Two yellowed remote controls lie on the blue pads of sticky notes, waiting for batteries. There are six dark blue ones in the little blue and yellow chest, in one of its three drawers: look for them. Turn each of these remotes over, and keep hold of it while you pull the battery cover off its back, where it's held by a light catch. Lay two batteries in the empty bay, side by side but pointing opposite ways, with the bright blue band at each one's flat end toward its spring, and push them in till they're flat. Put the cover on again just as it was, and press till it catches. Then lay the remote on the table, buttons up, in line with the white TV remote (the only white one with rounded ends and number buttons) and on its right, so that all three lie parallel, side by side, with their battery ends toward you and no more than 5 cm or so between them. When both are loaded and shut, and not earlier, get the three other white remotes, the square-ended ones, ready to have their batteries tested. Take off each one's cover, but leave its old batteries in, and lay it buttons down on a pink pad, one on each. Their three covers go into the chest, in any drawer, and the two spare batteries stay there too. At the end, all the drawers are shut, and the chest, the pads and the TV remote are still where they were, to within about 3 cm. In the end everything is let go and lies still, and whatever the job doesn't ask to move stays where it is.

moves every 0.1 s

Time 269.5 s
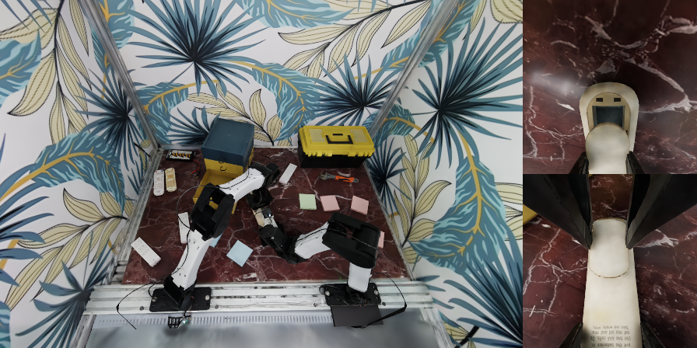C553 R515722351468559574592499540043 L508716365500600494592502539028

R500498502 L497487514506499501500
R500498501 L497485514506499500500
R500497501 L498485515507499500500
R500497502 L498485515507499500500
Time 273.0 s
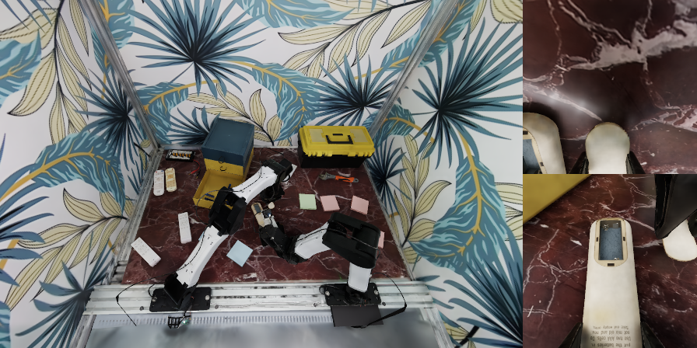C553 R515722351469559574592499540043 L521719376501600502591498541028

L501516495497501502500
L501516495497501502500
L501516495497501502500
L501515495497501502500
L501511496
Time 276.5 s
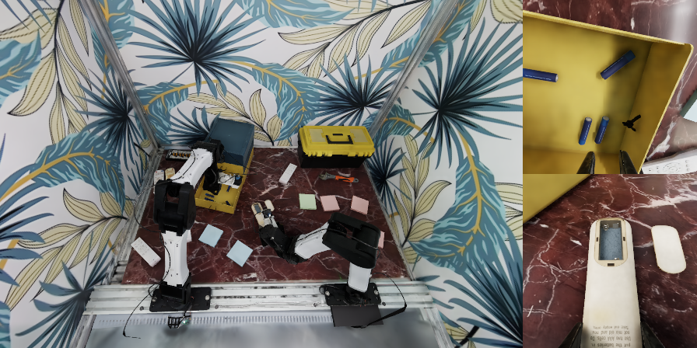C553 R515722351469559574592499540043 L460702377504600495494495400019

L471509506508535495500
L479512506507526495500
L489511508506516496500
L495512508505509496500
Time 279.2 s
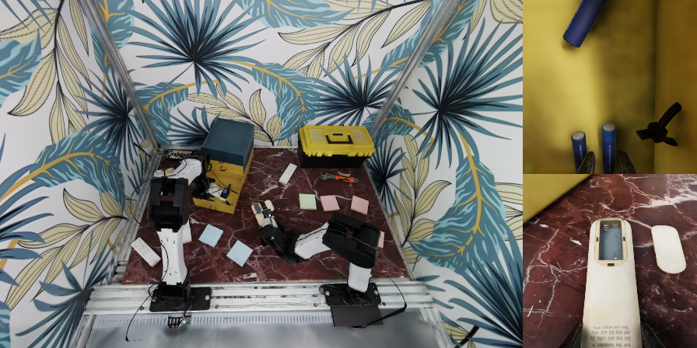C553 R515722351469559574592499540043 L451720379508600497469500405019

L499510500499500501500
L499506500
L499503500
hold
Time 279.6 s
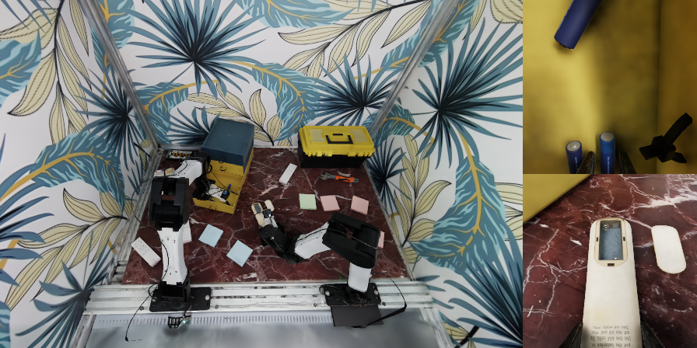C553 R515722351469559574592499540043 L451722379508600497469499405019

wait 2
L499501501500500501495
L499501501500500501495
L499501500500500501492
L499501500500500501493
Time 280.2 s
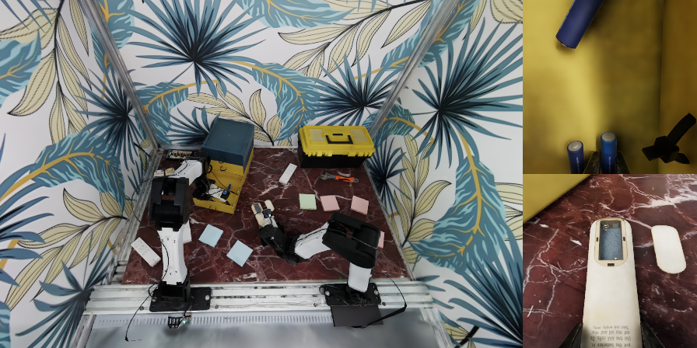C553 R515722351469559574592499540043 L451722379508600497469500405011

L499501500500500501495
L499501500500500501495
L499501500500500501495
L499501500500500501495
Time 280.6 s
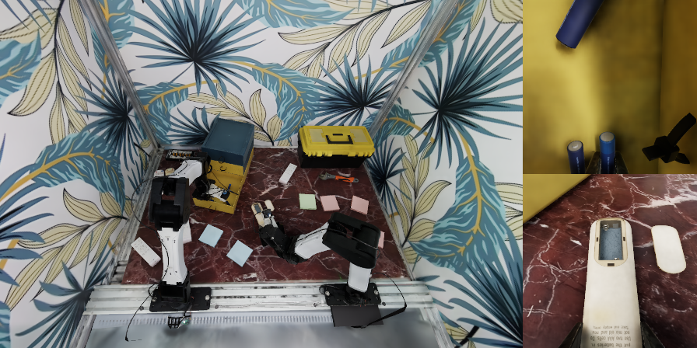C553 R515722351469559574592499540043 L451722379508600497469500405009

L499486497499500501505
L499472494497500501500
L498457495498498501500
L498445499500495502500
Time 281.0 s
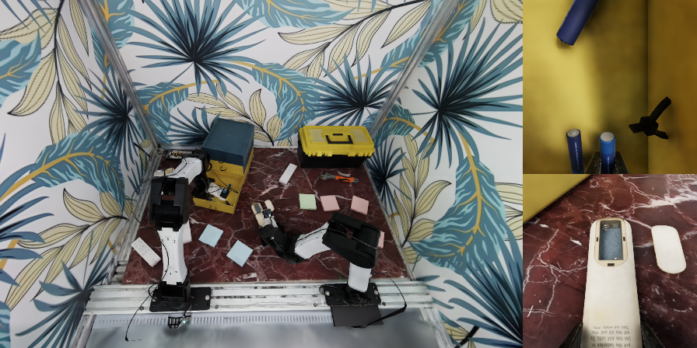C553 R515722351469559574592499540043 L451717379507600494469497405009

L507440502506483505500
L516435505512471507500
L533433505516459506500
L547433506520451502500
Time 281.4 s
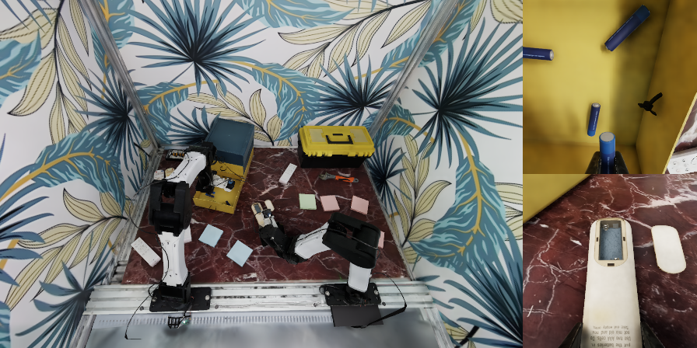C553 R515722351469559574592499540043 L457704380500600503493503400009

L552442504520445497500
L551451501519441494500
L548461501517438490500
L547466501516436487500
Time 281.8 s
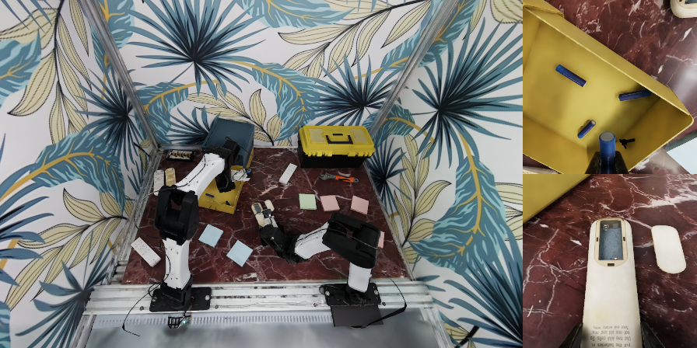C553 R515722351469559574592499540043 L474696378496599513541514410009

L546474500515435486500
L545479500514434485500
L545484498513434484500
L544489498511433483500
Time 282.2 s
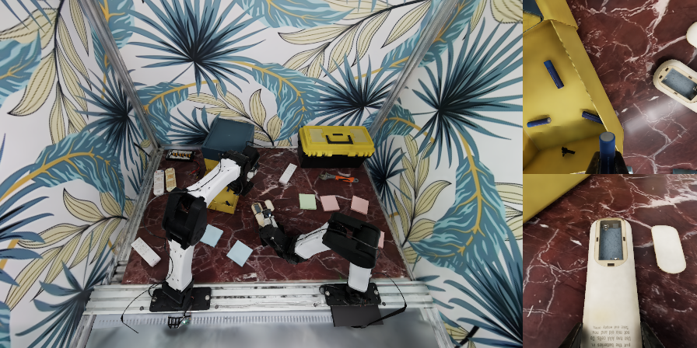C553 R515722351469559574592499540043 L489695374495598518585513449009

L542500495509433483500
L540510493507433484500
L537520494505435485500
L535526494504437486500
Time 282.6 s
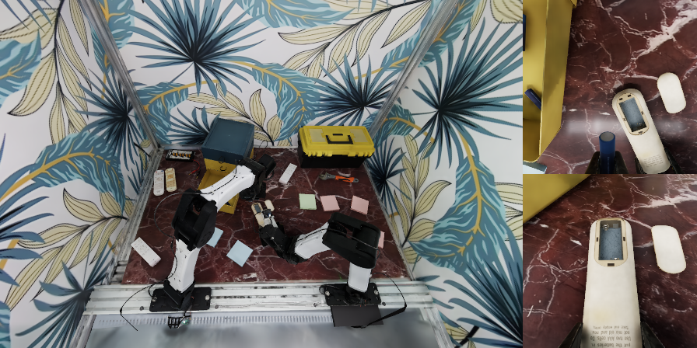C553 R515722351469559574592499540043 L502700370496598519600503506009

L527533497503450489500
L520536499503464492500
L508530499503480496500
L501523500502491499500
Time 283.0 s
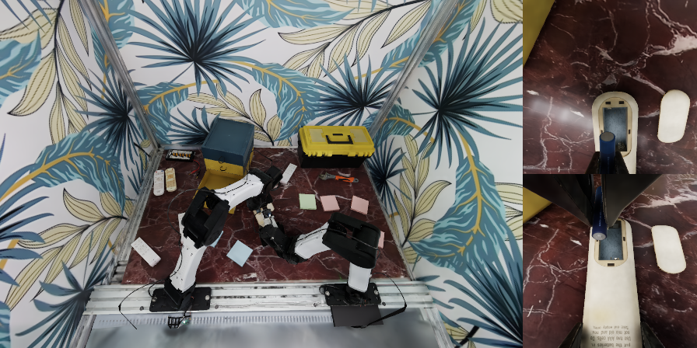C553 R515722351469559574592499540043 L506713367494599516593499538009

L501510502503497500500
L503501505504498499500
L503497506504499499500
L502496504503499500500
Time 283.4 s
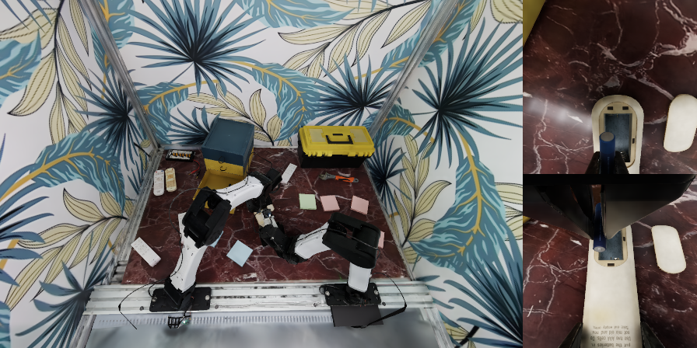C553 R515722351469559574592499540043 L506716367495599516592499539009

L502496504503499500500
L501496503503499500500
L501496503
L501496503
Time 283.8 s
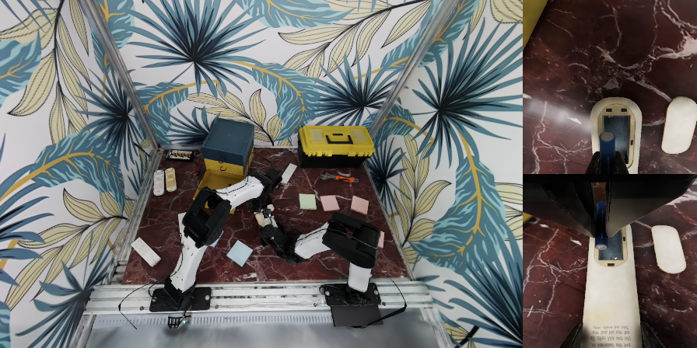C553 R515722351469559574592499540043 L506715368494598517592498539009

L501496502
L501497501
L501497501
L501497501
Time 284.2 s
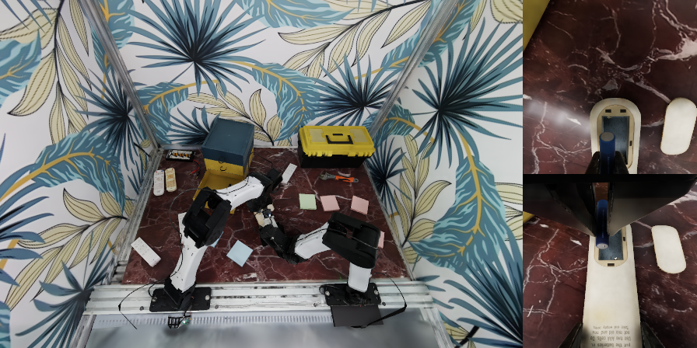C553 R515722351469559574592499540043 L506715368494598518592498540009

L501497500
L501497500
L500497501
L500497501
L500497501
L500497501
L500497501
L501505500
L502513499
L502513499
L500512498
L501508498
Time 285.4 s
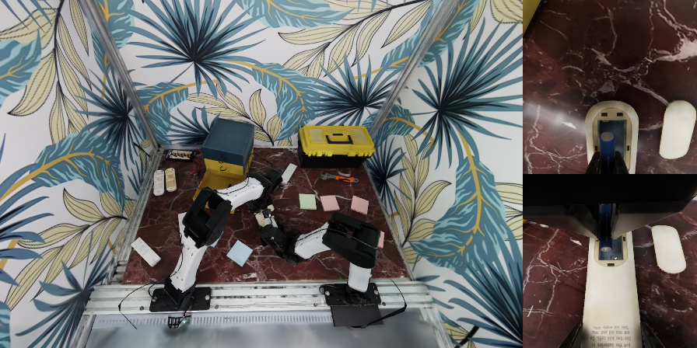C553 R515722351469559574592499540043 L507717368495598519592497540009

L500508497
L499508497
L499508496
L499507497
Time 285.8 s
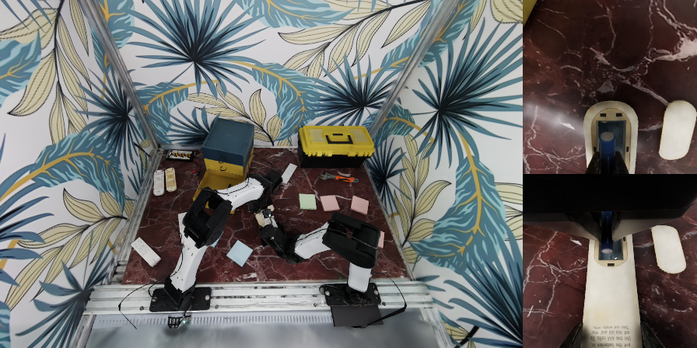C553 R515722351469559574592499540043 L507717368495598519592497540009

L499506498
L499505498
L499505499
L499504499
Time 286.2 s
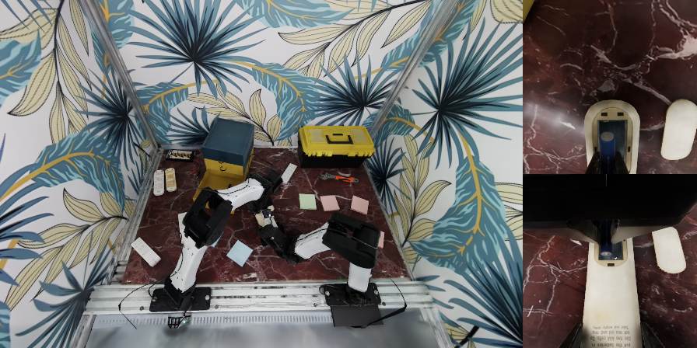C553 R515722351469559574592499540043 L507718368495598519592497540010

L499504499
L499503499
hold
hold
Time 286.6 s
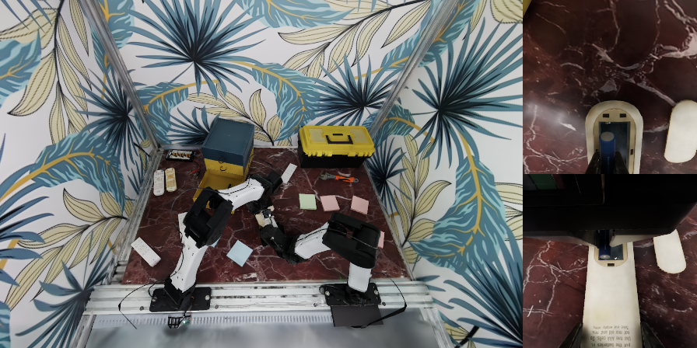C553 R515722351469559574592499540043 L507719367495598518592498540010

hold
hold
L500500500500500500514
L500500500500500500508
hold
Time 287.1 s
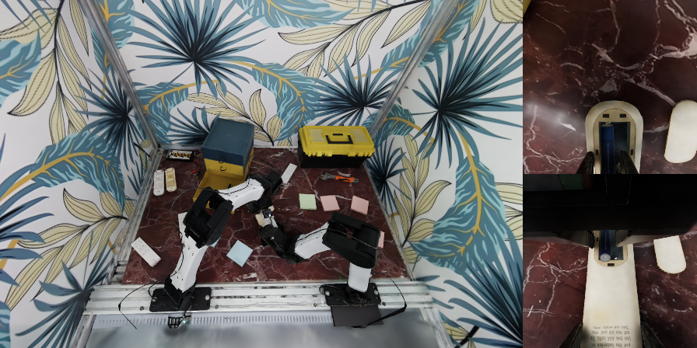C553 R515722351469559574592499540043 L507719367495598518592498540019

hold
hold
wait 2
L498491494491502498500
L495482488481503497500
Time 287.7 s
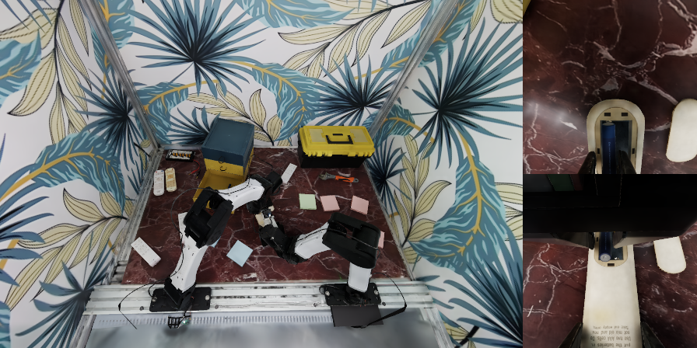C553 R515722351469559574592499540043 L507718367495599516592499539018

L497481495475503493500
L498484505473502489500
L496496507482501492500
L496506503491501496500
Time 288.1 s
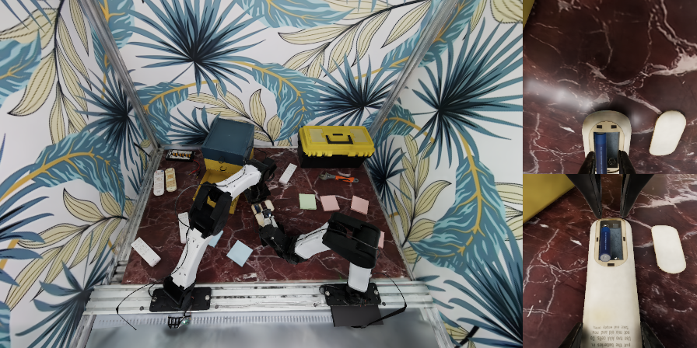C553 R515722351469559574592499540043 L506715373502600500591498541018

L498504495495502499500
L503499495497502498500
L504498496498502498500
L504498496498502498500
L503498496498502498500
L503498496498502498500
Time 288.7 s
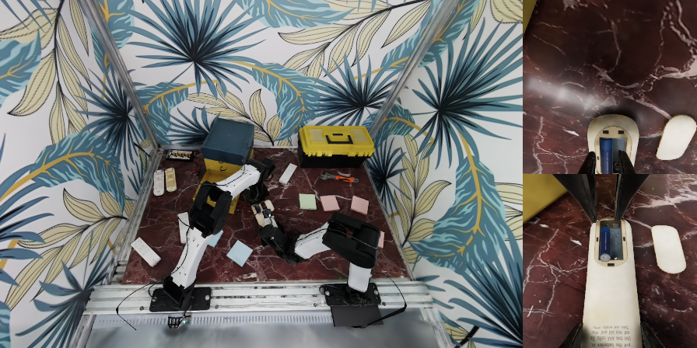C553 R515722351469559574592499540043 L505716372502600498591499541018

L503498496498501498500
L502498497
L501498498
hold
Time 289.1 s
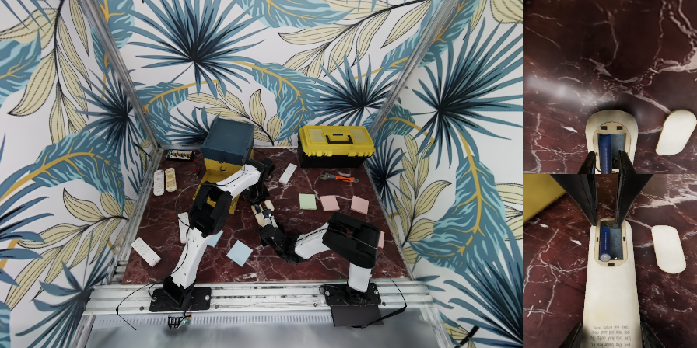C553 R515722351469559574592499540043 L506716371504600496592498540018

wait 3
L500499501
L500499501
L500499501
hold
hold
L501486499500500499500
L501473496499500498500
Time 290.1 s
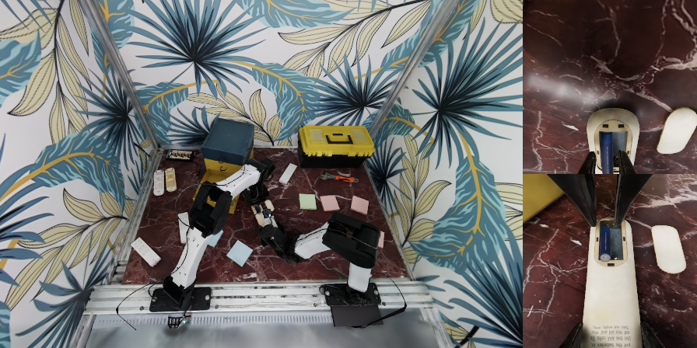C553 R515722351469559574592499540043 L506715371504600495592499540018

L505475488493501496500
L508483480488501494500
L508492477486501493500
L508499477485501494500
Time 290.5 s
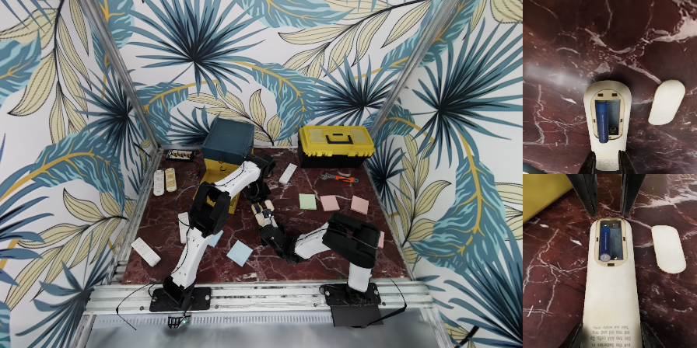C553 R515722351469559574592499540043 L508710367509599488592497539018

L503510484489500497500
L499519491494500500500
L497519494496500501500
L497516496497500501500
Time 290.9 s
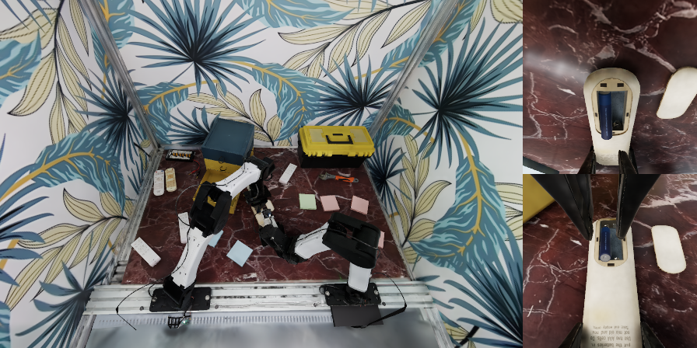C553 R515722351469559574592499540043 L508713365510598482592498539018

L499510499
L499508500
L498508499
L498507498
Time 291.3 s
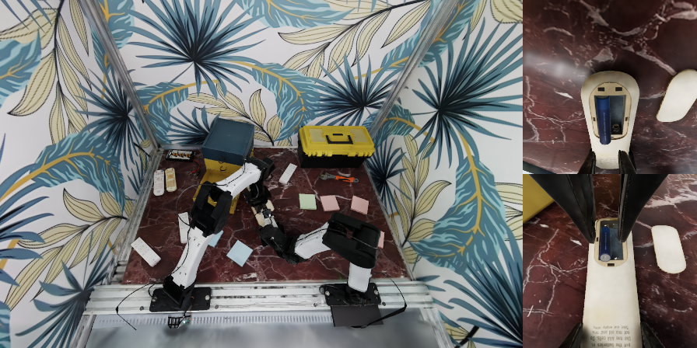C553 R515722351469559574592499540043 L509714365510598482592498539018

L499506498
L500503499
hold
hold
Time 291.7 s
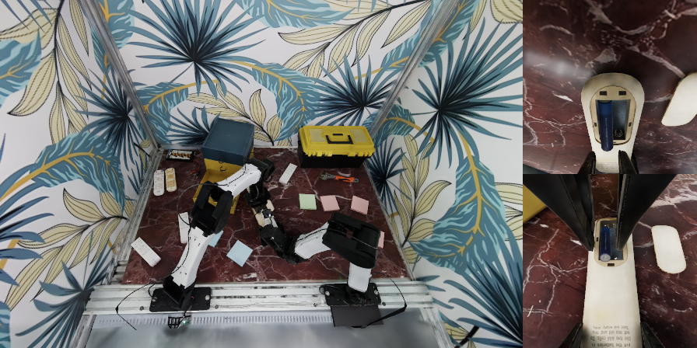C553 R515722351469559574592499540043 L509715364510598481592498539018

hold
L501503501
L501507503501500499500
L501511502
L500513501
L499510501500500500500
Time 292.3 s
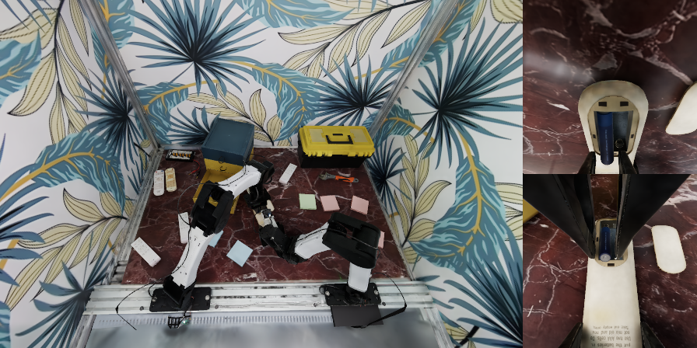C553 R515722351469559574592499540043 L509718364510598481592498539018

L499507501
L499504501
L499502500
hold
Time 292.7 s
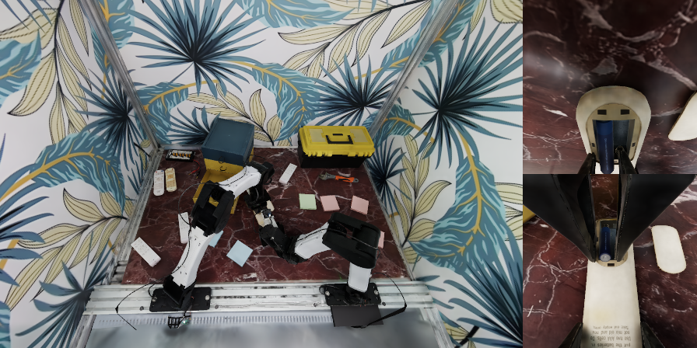C553 R515722351469559574592499540043 L509719364510598481592498539018

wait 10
L499501500500500501495
L499501501500500501495
L499501501500500501492
L500501502501500501493
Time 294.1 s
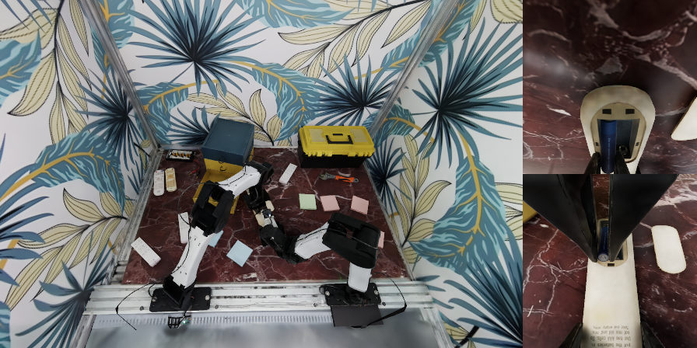C553 R515722351469559574592499540043 L508719364510597480592498539010

L501501502501500500495
L501501502501500500495
L500501502501500500495
L500501502501500500495
L499495500500500501505
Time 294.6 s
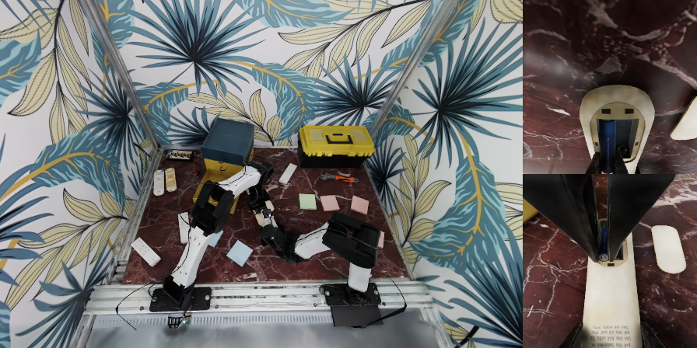C553 R515722351469559574592499540043 L508719364511597480592498539009

L499488499
L500485500
L500482502
L499483501
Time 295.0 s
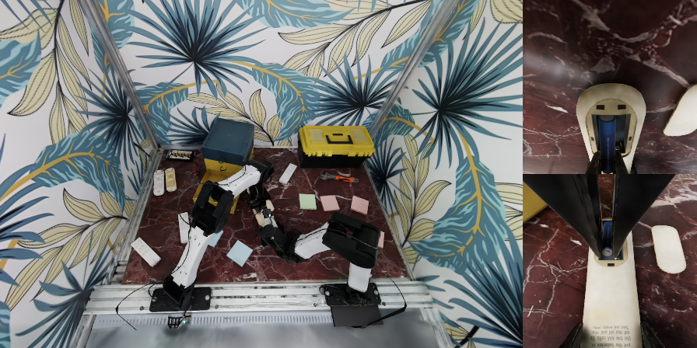C553 R515722351469559574592499540043 L509717365511598481592497539009

L498486499
L496490496
L496491496
L497491497
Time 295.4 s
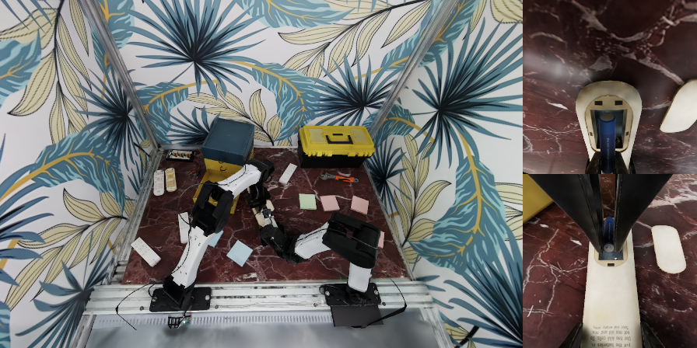C553 R515722351469559574592499540043 L509717365511598481592497539009

L497491498
L498492498
L498495498
L498497498
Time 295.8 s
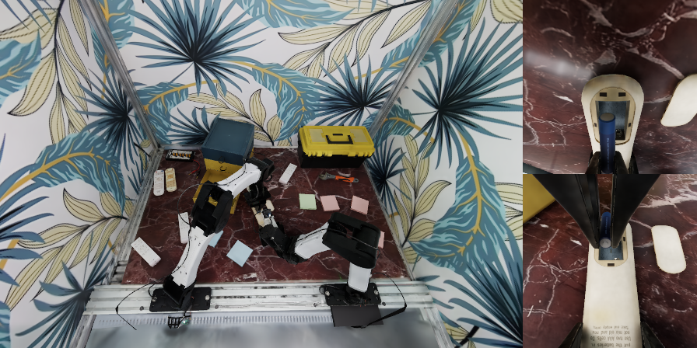C553 R515722351469559574592499540043 L508715364510597480592499539009

L499498499
hold
L501498501
L501499501
L501499501
L501499501
L501499501
L501499501
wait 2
L501507504519498506500
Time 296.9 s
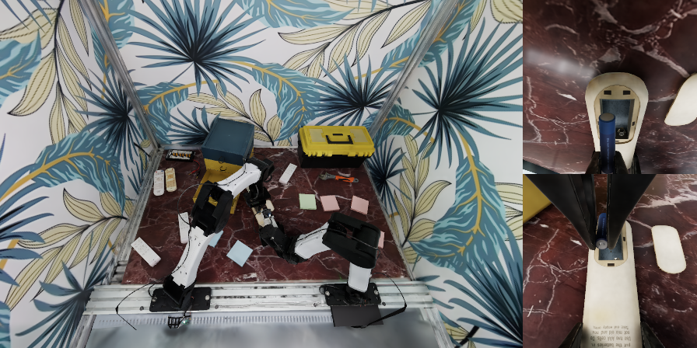C553 R515722351469559574592499540043 L508715364509598480592500539009

L500516507538496514500
L501511507535497512500
R503500502 L502502514525496508500
R503500503 L501501516512495502500
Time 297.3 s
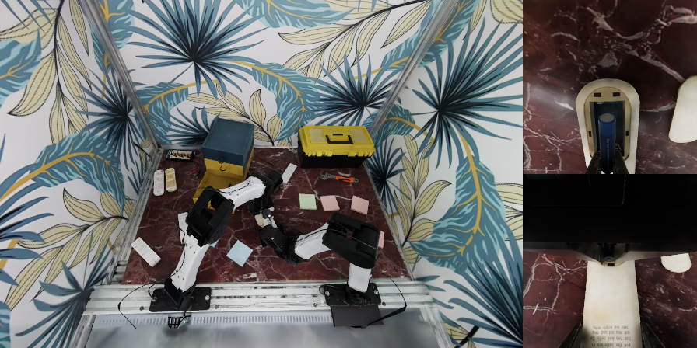C553 R514722350468559574591499541043 L509718364498600508592499538009

R503500502 L499501509506496501500
R502500502 L497502505503497501500
L497502503502498501500
L497501501
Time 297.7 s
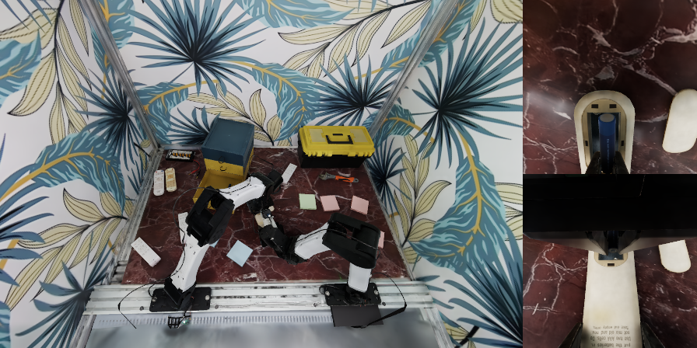C553 R514722351468559574591499540043 L508719366497599511591499541009

hold
hold
hold
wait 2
L499499496
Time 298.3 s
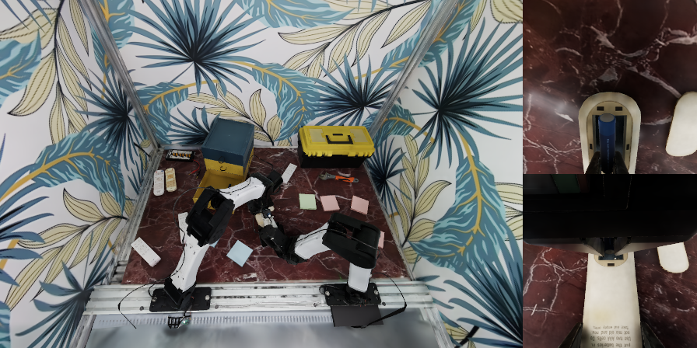C553 R515722351468559574592499540043 L508719365496599511591499541009

L498499492500502500500
L498498493
L498498495
L498498495
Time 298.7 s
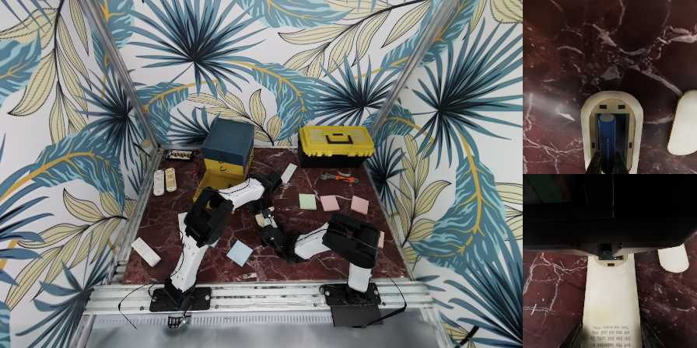C553 R515722351468559574592499540043 L508719365497599513591498541009

L498498495
L498498495
L498498495
L498498495
L498498496
L499499498
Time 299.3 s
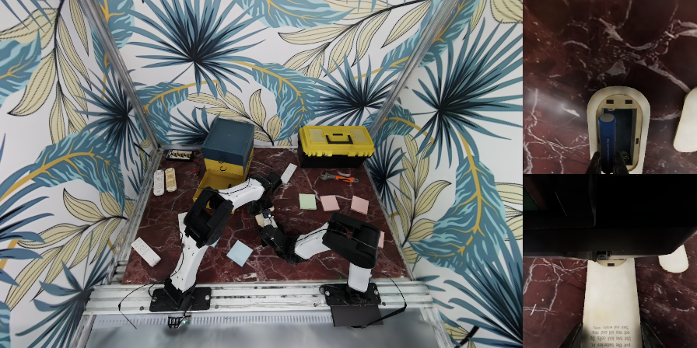C553 R515722351468559574592499540043 L507719364496599511591499541009

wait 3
L502499500
L503499500
L502499501
L502499501
L502499501
L503499501
L502499501
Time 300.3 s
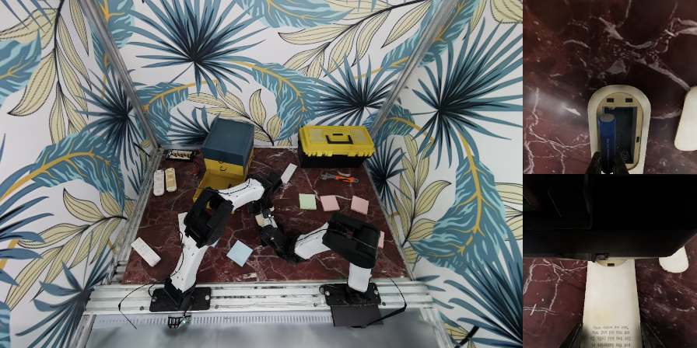C553 R515722351468559574592499540043 L507719364495599511592500540009

L503500501
L503500501
L503500501
L502501500
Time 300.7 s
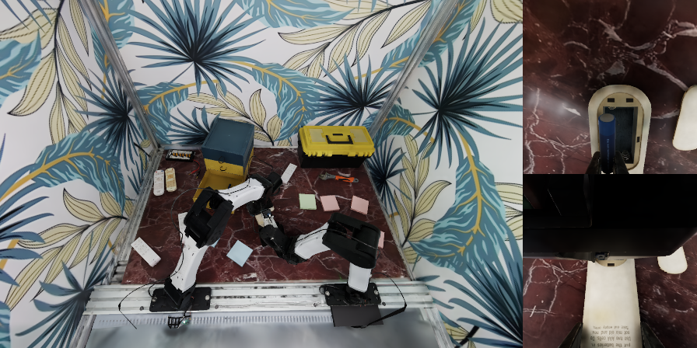C553 R515722351469559575592499540043 L507719364495599512592499540009

L502501500
R500501499 L502501500
R500501499 L502501500
L502501500
L503501500
L503501501500501499500
L503501501
R500502498 L503501501
R500502498 L502502500
